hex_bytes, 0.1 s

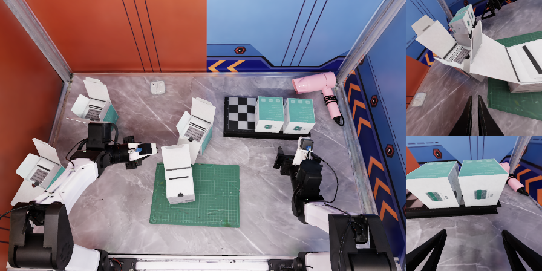R 305 881 366, 9 42 90, 99 3 -11, 94. L -172 830 351, 80 52 31, 12 36 -93, 9. Camera 950, -1 90 44, 100 1 0

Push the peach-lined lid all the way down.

80080080080080080000083E82287C7D67E57DDE80
